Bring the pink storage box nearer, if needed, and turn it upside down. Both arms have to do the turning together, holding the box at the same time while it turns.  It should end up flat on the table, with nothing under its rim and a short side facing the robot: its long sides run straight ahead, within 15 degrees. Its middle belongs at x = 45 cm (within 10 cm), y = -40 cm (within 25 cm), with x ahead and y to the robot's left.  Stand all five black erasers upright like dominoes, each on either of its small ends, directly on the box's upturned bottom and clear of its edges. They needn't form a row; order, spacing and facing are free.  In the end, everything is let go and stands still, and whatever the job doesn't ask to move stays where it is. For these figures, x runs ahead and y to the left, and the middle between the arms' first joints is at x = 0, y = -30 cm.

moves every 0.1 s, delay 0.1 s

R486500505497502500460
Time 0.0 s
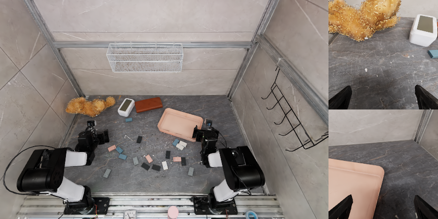C550 R564700381513530594599499486092 L403707377489546588599500513092

R472499510493503500460
R461498514490505500467
R475499511491507500487
R481506507489510500494
R480513505486511499500
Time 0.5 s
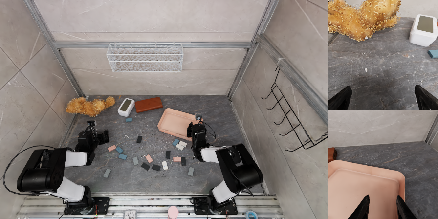C550 R549696386511534593599499489041 L403707377489546588599500513092

R472512509485511499500
R477509506488508499500
R481509504487510498500
R480511504486510497500
R472509508485510497500
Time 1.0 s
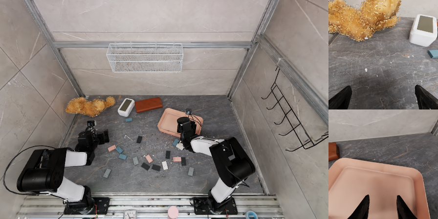C550 R537697391516546587598498483041 L403707377489546588599500513092

R477508504488508498500
R480509501487509497500
R480511501486510496500
R472509506486510496500
R479508501488508496500
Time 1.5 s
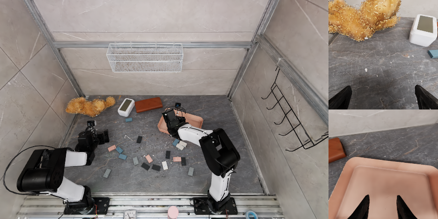C550 R522696397521557580597496477041 L403707377489546588599500513092

R481509499488508496500
R482509499486509495500
R475507504486509495500
R480507500488508495500
R487509494488507494500
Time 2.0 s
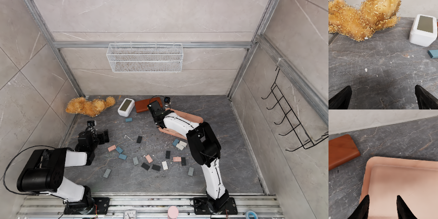C550 R507696403524566571596495473041 L403707377489546588599500513092

R493510493489506493500
R493509495491506493500
R493509495492505494500
R496508494493504494500
R499507494494504494500
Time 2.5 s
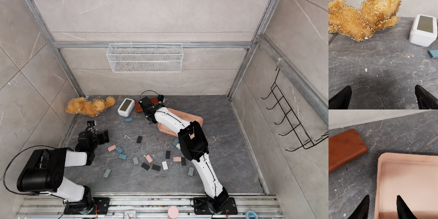C550 R499696404527571565595492469041 L403707377489546588599500513092

R500506495494503494500
R499506495495503494500
R498506495495503495500
R498507494495503495500
R501508494496502495500
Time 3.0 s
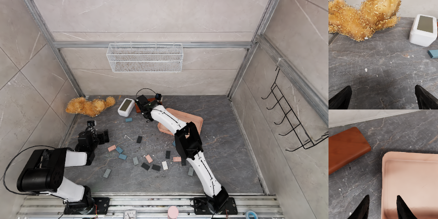C550 R496696405529573562594490468041 L403707377489546588599500513092

R504508493496502495500
R506508493496502494500
R505507494497502495500
R504507495498501496500
R505507495498501496500
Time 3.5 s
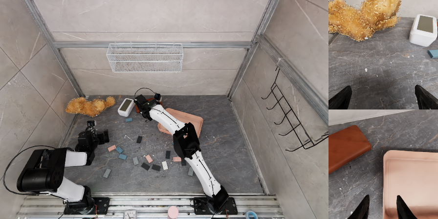C550 R495696405530574560594489467041 L403707377489546588599500513092

R504506496498501496500
R504505497499501496500
R503503498499501497500
hold
R501497501
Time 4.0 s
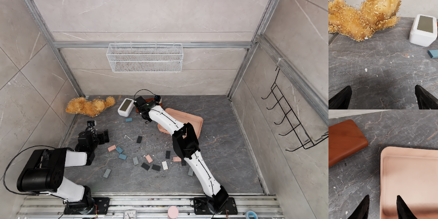C550 R496699403533574558593485467041 L403707377489546588599500513092

R500496502
R500496502
R499497502
R499497502
hold
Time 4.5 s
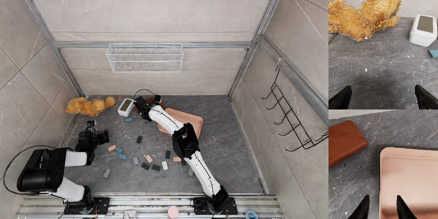C550 R496698404533574559593485467041 L403707377489546588599500513092

hold
hold
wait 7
R502515503
R504526507500499499500
R504529506
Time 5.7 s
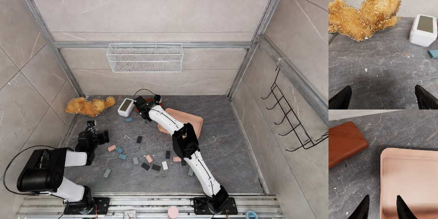C550 R496699404533574559593485467041 L403707377489546588599500513092

R503526509
R503521512502499501500
R503520512
R503520509
R502518507
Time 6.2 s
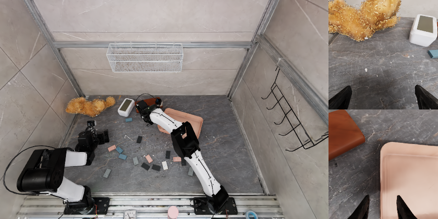C550 R498708406534574559593484466041 L403707377489546588599500513092

R500512505
R500510504
R501511504
R502512504
R503515504
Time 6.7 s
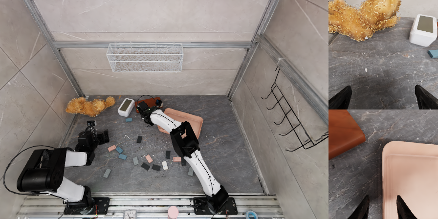C550 R497711407534573560593485467041 L403707377489546588599500513092

R503515503
R503512502
R502509501
R501507501
R501506501
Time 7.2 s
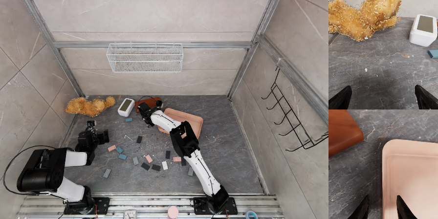C550 R498714408534573560593484466041 L403707377489546588599500513092

R501506500
R502506500
R501506500
R500503500
hold
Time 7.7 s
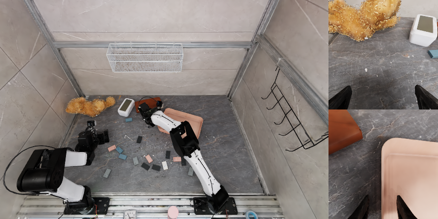C550 R499715408534573559593483467041 L403707377489546588599500513092

R498501500
hold
hold
hold
hold
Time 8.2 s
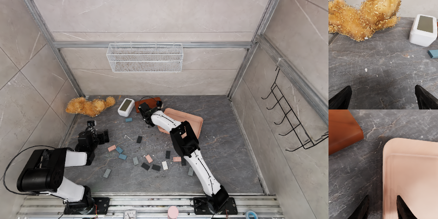C550 R498715409533573559593484468041 L403707377489546588599500513092

R501501500500500500460 L512491497500500495488
R501501501500500500460 L524482495501500490488
R501502502500500500483 L532473493501500486493
R501502501 L522479495501499488500
R501502501 L522486494499497488500
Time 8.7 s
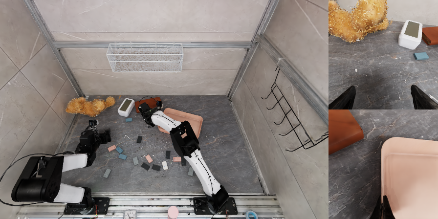C550 R498716409533573559593484468002 L410701376495544589599492510080

R501502501 L528491493498497487500
R501502501 L537487492500497485500
R501502501 L526485495501497487500
R501502501 L523485496501495487500
R501502501 L526485496501495486500
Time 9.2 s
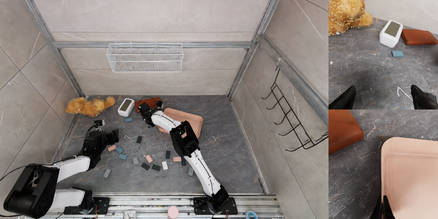C550 R498716409533573559593484468002 L424699373504546589597477508080

R501502501 L536483495502496484500
L526484497503496487500
R501493500 L523483498503494486500
R501483500 L527483498503494485500
R501475500 L535480497503495484500
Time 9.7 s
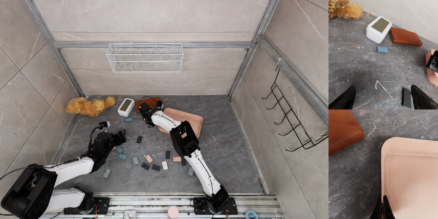C550 R498716409533573559593484468002 L437697370511545589592462508080

R501474500 L526482499503495487500
R504461498501498500499 L524485499502494487500
R507451495502497499499 L528488498501494486500
R511438493502495499499 L536488497502495484500
R509435494504496499499 L527487500502495487500
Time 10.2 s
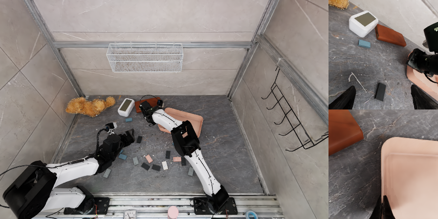C550 R499714409531576557594484470002 L452694367518542589585447508080

R514427492505496500499 L526485501503494486500
R519428489505495499499 L529483501503494484500
R524430484504494499499 L538483499504495483500
R519438489505496499499 L529485500503496486500
R521440488505496499499 L527485501503495485500
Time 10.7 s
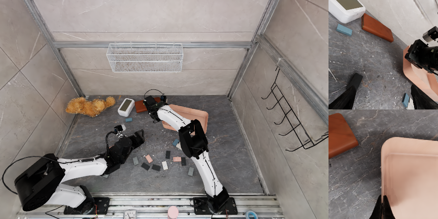C550 R506700405528577557595484474002 L467692364524538589576435507080

R522442486505495499499 L530484501504495484500
R528442481504495499499 L538484500504495482500
R522444487506496500499 L531486500503496485500
R512450494508497500499 L529484501503495484500
R503461497507497500499 L531483501503495484500
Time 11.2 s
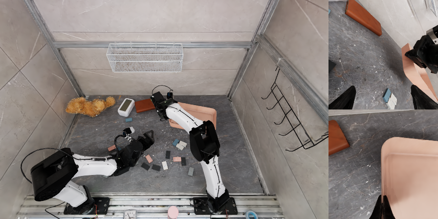C550 R515690400526578557596484477002 L481690362530533590564423507080

R500470498506498499499 L539485499503496482500
R500472498505499499499 L531488499503497486500
R500471498506499499499 L529488500502496485500
R500470498506499499499 L531487500502496484500
R501471499506499500499 L540486499502496482500
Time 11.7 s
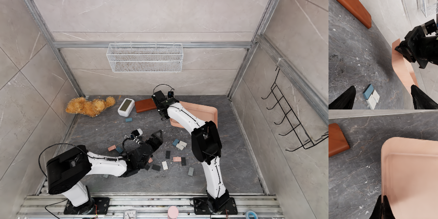C550 R516688400526577558596484478002 L494688361533526591550414506080

R501474499505500500499 L531488498502497486500
R502481500504500499499 L530489499502497486500
R502491501 L532489500502496485500
L540490500502497483500
R501502500 L531492499502497487500
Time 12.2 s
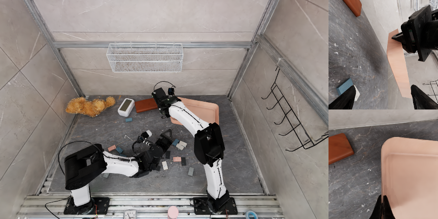C550 R516681400525574562597486478002 L510686360537518591535406504080

R500502500 L530492499501497486500
R499502500 L532491501501497485500
R499502500 L538491501501497484500
R499502501 L531494499501498487500
R500502501 L525495502501498490500
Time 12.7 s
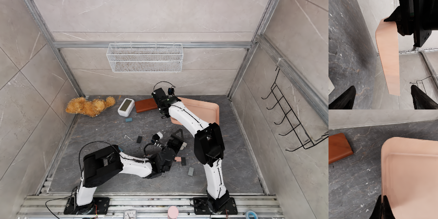C550 R516681400526574562596485478002 L525684359539510592518402503080

R500502501 L520495506501498492500
R500502501 L520496507501498493500
R500502501 L517498506500498494500
R500502501 L514499505500499495500
R500502501 L512500503500499496500
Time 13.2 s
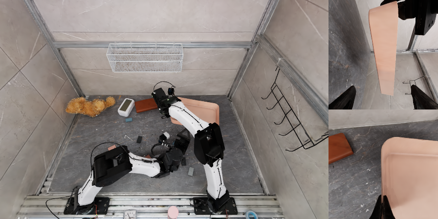C550 R516681400526574562596485478002 L533682360539505592508400502080

L511501503
R500502501 L511501502500499498500
R500502501 L511501502500499498500
R500502500 L511501502500499498500
R500502500 L508502501
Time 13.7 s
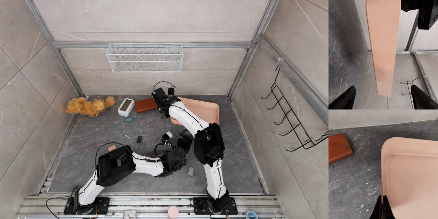C550 R516681400526574562596485478002 L537682362539503592504400501080

R500502500 L505503501
R500502500 L503503500
R500502500 L503503500
R499502500 L503503500
R499502500 L503503500
L502503500
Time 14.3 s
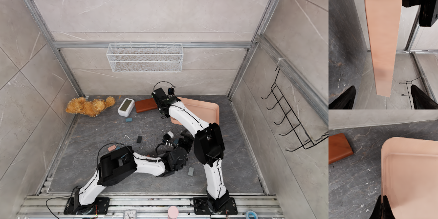C550 R516681400526574562596485478002 L538682362538502592502400501080

L501503500
L501502500
hold
hold
hold
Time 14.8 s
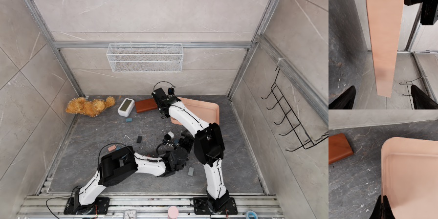C550 R516681400526574562596485478002 L539682362538502592503400501080

hold
hold
hold
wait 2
L508500510500502499500
L515500519
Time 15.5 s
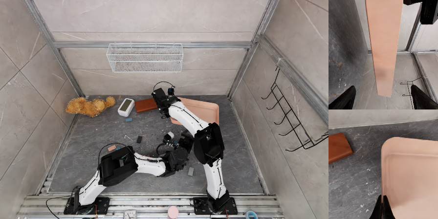C550 R516681400526574562596485478002 L539682362538502592503400501080

L518499524500504499500
L511501519499503501500
L506502519
L506502517
L508502516
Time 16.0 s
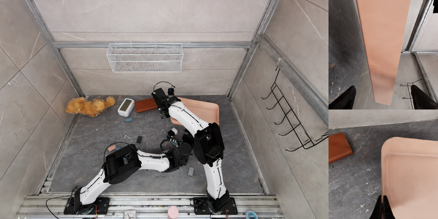C550 R516681400526574562596485478002 L544682368539502592502400502080

L506503515
L505503514
L503502511
L503501511
L503501511
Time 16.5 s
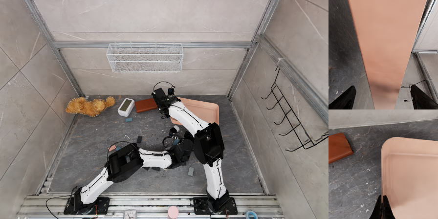C550 R516681400526574562596485478002 L547682372540503592503400502080

L503500513
L502500512
L500501509
L500501507
L500501505
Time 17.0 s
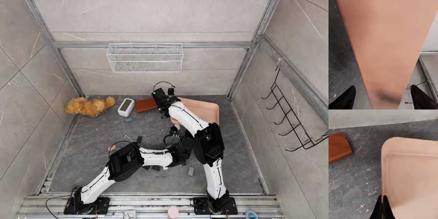C550 R516681400526574562596485478002 L548682374540503592503400502080

L500501505
L499500505
L499499505
L499499504
L499499503
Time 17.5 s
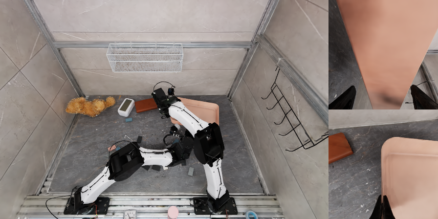C550 R516681400526574562596485478002 L548683375540503591503400502080

hold
hold
hold
hold
L500499500500500499460
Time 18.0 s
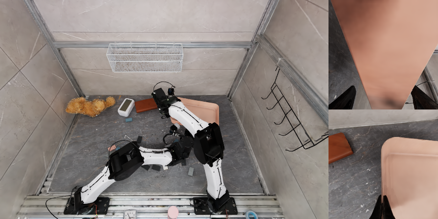C550 R516681400526574562596485478002 L547683375541503591503400502080

L500499500500500499460
L500499500501500499460
L500500500501500500460
L500500500501500500460
L500500500500500500460
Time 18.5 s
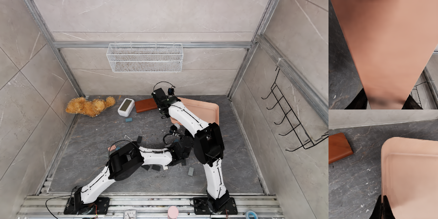C550 R516681400526574562596485478002 L547683375541503591503400502043

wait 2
R501485498504501507499 L499495497505501506490
R502470495508502513499 L498490494509502513490
R502469495509502514499 L498490494509502514490
R502460490511502518499 L499486490511502518490
R504454487512502521499 L498484488512503521490
R504460488510502518499 L497485489510502519490
